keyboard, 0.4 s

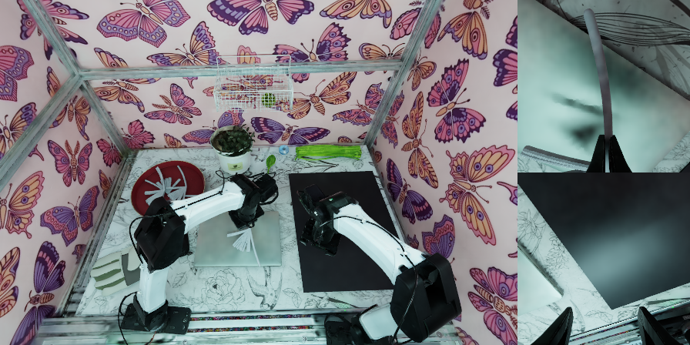R 172 773 312, -1 100 0, 89 1 -45, 60. L -59 803 419, -10 98 17, 85 -1 53, 4. Camera 881, -1 78 62, 100 2 0

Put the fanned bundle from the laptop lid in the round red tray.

L> a10 r1 w8 e1 x4
